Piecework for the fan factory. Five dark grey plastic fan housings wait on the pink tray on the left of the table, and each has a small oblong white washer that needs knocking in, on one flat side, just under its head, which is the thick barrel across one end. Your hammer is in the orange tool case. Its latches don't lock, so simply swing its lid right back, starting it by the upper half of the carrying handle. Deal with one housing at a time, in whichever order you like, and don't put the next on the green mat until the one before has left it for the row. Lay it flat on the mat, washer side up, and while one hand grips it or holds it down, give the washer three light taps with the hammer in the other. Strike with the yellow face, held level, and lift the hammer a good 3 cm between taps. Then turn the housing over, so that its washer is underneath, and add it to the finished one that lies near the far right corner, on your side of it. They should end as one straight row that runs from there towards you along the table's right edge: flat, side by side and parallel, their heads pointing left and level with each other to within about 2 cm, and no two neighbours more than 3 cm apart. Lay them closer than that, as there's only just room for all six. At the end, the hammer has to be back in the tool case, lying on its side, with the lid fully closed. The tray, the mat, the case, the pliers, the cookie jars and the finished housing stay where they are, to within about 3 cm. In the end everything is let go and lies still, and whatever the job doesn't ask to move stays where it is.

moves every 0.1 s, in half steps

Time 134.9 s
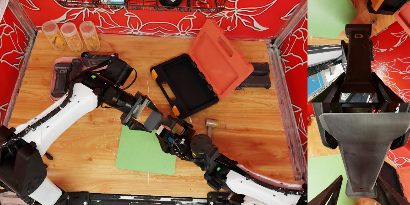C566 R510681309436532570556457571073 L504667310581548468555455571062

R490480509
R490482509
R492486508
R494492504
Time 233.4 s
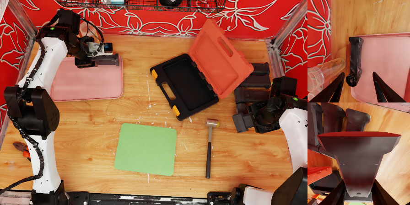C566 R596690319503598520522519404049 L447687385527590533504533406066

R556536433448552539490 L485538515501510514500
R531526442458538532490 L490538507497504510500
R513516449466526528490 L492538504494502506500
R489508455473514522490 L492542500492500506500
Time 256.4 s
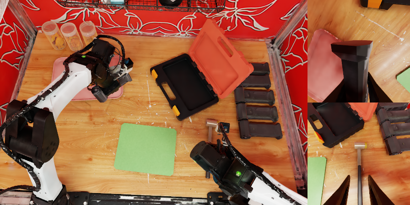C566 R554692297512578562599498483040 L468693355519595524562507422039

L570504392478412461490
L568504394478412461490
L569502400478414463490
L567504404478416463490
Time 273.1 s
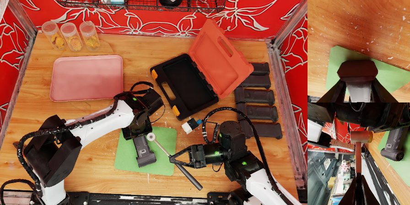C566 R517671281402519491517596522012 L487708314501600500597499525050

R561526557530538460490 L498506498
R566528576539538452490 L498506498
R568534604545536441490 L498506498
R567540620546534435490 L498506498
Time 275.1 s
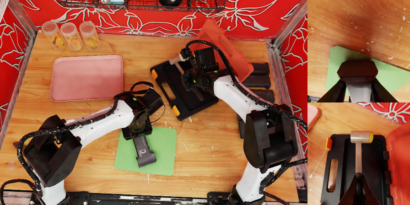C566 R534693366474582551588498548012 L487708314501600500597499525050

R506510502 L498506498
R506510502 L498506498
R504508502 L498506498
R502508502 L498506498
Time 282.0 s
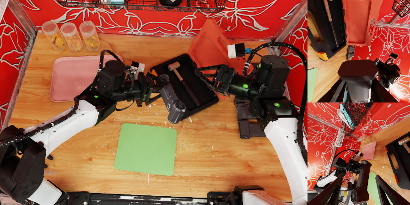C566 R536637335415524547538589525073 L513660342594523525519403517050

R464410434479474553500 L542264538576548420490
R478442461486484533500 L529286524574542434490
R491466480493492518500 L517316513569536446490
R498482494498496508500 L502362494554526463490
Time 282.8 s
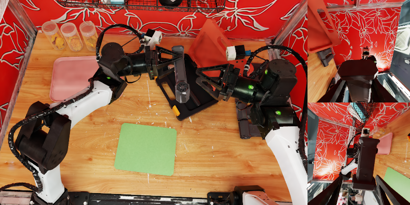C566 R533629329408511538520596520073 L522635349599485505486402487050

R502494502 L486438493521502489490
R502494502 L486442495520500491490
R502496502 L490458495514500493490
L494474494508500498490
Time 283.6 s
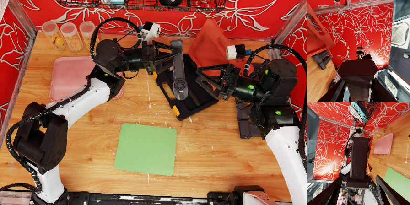C566 R533628329408510538519596521073 L520628349598481502481404479050

hold
L502504502
L502508504
L502506502
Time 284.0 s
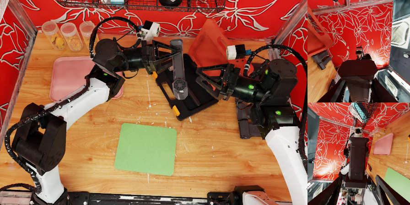C566 R533628329408510538519596521073 L520627348598481502482404479050

L502504502
L502504502
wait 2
R492498502498502500500
R486498505496502500500
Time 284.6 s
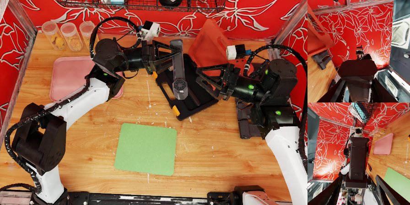C566 R532628329408510538519596520073 L520627349598481502482404479050

R470498510494504500500
R457498514492506498500
R447500523492508498500
R446504533492510498500
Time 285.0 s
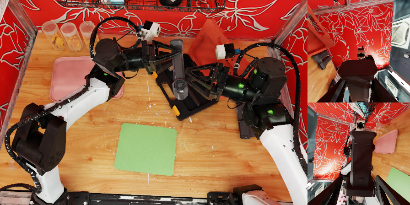C566 R524627329407511535519596519073 L520627349598481502482404479050

R456508535494510500500
R466508534496508500500
R483504527498508500500
R493498522500508500500
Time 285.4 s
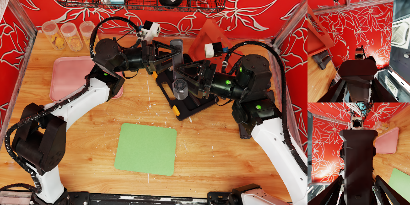C566 R519629331407513536520597515073 L520627349598481502482404479050

R499494516502508500500
R499496512502506500500
R499496510
R499498510
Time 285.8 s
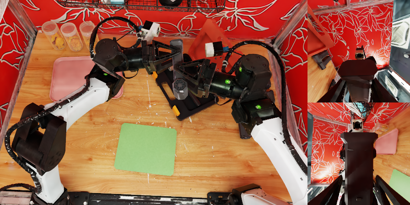C566 R519629332408513537520597515073 L520627349598481502482404479050

R501498510
R500500506
hold
hold
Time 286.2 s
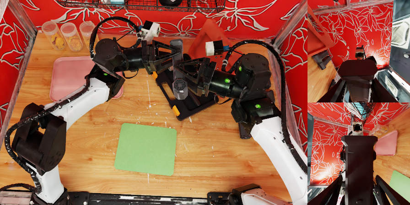C566 R519629333409513538520597516073 L520627349598481502482404479050

hold
hold
R500500500500500500460
R500500500500500500460
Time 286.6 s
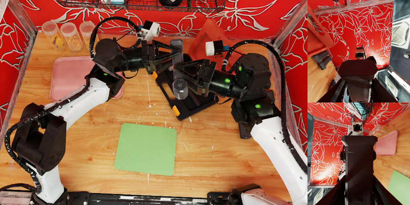C566 R519629333409513539520597516055 L520627349598481502482404479050

R500500500500500500460
R500500498500498500460
R500500498500498500460
R500500500500500500460
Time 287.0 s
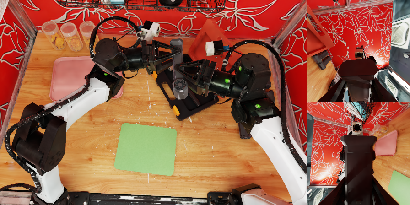C566 R519629333409513539520597515049 L520627349598481503482404479050

hold
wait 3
L500502500500500500523
L500502500500500500523
L490504499500500500520
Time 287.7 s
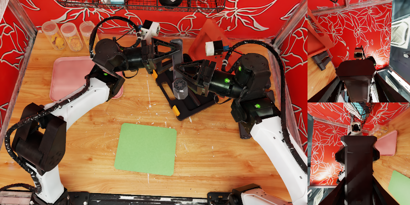C566 R519629333409513539521597515049 L520627349598480503481404477071

L478508497500502500500
L456518498502500502493
R500498498 L434530498504496506493
R510508495496504496490 L434542496513488511486
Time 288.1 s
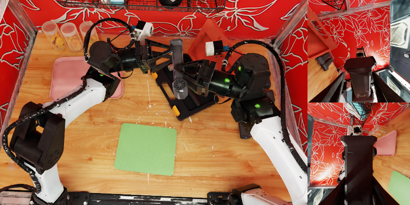C566 R519629334409514539521597515049 L514630351598480506483405476063

R520520491490510493490 L441534487527482517490
R547542479479524483490 L469526480545476523485
R572558466472534474490 L487534485554472531490
R601582450462548464490 L502556494558470543485
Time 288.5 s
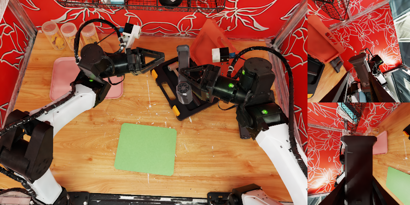C566 R525632331415524547528596503049 L508632350598487515495411454044

R619606445454556459490 L508578500557470551490
R627628441445560453490 L518596493556474561485
R631638439439562451490 L517606489556478567490
R635638438437564451490 L515608487558486575486
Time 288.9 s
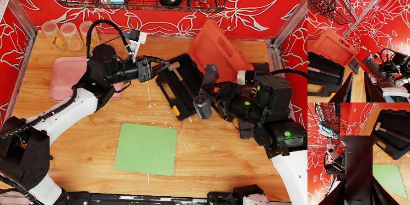C566 R543644323439550562542586472049 L513642350596505527523431431025

R636636432437564451490 L511610485561492579491
R638632428439564451490 L509606483561502583487
R638628426439564451490 L509592483561508583492
R638622424439566453490 L509588483559518585492
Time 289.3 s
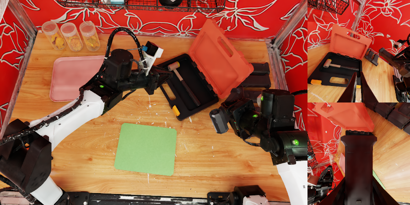C566 R559658316469574560546567442049 L517653348590527534542462417011

R638618424439566453490 L509598483555524587500
R640614422441568453490 L505610482547530590500
R640614420441568453490 L501616478541534592500
R640610418441568453490 L497610474537540590500
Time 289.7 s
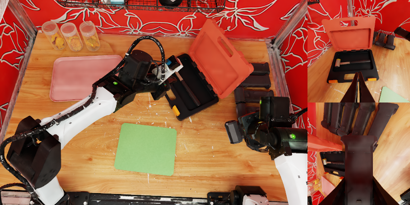C566 R581676307507592539531536412049 L523665346577553536536510407005

R638604418441568453490 L494600472535546590500
R626592421446562457490 L490592472533552588500
R614582424450556459490 L486588473529554587500
R587558437462542466490 L484582471523558587500
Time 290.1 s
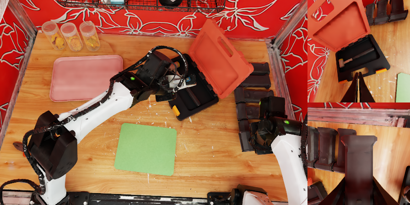C566 R596689300529595512509510401049 L527673345562570534510536407005

R563542448470530474490 L482578469519562585500
R538522460481518481490 L482568471514562579500
R524512463485512487490 L478564469510560576500
R514510463485508491490 L476554471503546562500
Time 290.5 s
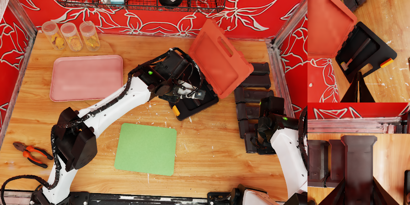C566 R603693298538592503499504400049 L531681345542585532467548419005

R510510461486506493490 L476546471499536548500
R510510461484504493490 L474538469492522535500
R508510460484504495490 L474530469489514523500
R506506466486504495490 L478526471487508517500
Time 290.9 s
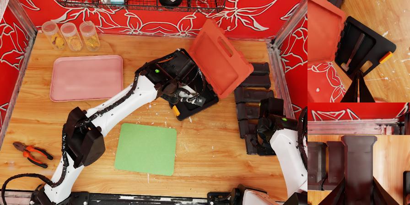C566 R604694297540592500498501400049 L529684344534589531452545424005

R505504474490504497490 L480524471487506513500
R501502484494502498490 L484522473487504511500
R500500492 L486522473488502509500
L489520477488502507500
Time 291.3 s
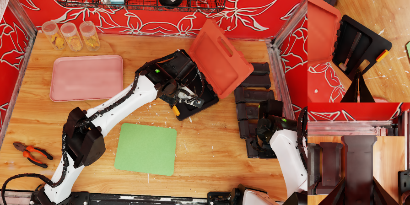C566 R604694294541591496496498400049 L528685343531590529450542424005

L493516482490502505500
L495514486492502502500
L498510492
L500506496
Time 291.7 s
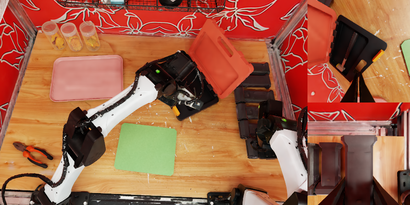C566 R604694294541591496496497400049 L527686341530592526449539423005

L500506496
L500506498
hold
hold
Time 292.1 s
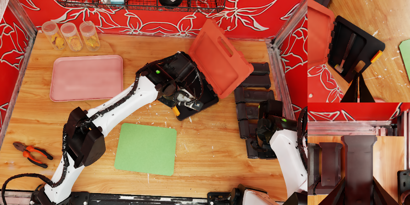C566 R604694294541591496496497400049 L527687340530592525448538423005

L502498504
L502498502
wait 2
L500498504
hold
R500508504 L504506504
R500516508 L508516506502500498500
R499534512 L510540507
R499554514502500502490 L513562509
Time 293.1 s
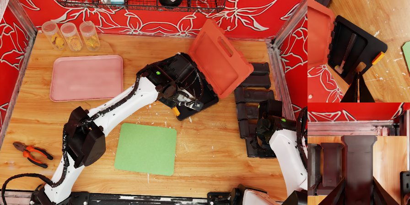C566 R604696295541591497496498400049 L528690341531592525449538423005

R497566512 L513572509
R497564516 L513570509
R497550518502498502490 L510550507
R497538516 L510532507
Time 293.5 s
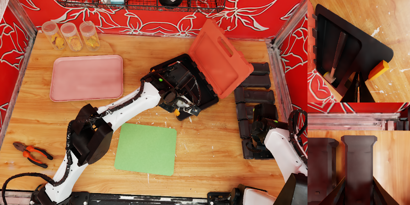C566 R604704295541591495496497400049 L528701341529593524448536423005

R497526510 L510516505
R496520504 L508512506
R496518500 L506510502502500500500
R494516498 L502512500
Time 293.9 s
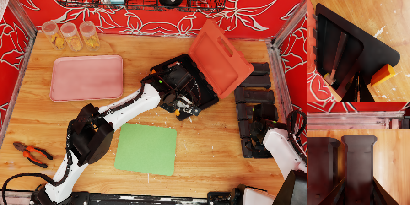C566 R605705297541591498496499400049 L529703342531592526449539423005

R494514498 L500512498
R494514496 L500512498
R494514496496498504490 L500512498
R494512496 L500512496
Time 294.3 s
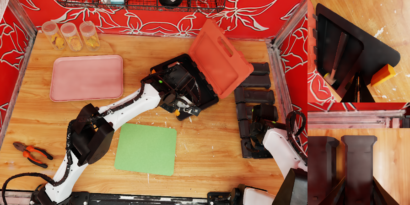C566 R605706296541591497496499400049 L529703342531592526449539423005

R494506498 L500512498
R496502500 L500510498
L500510498
L500510498
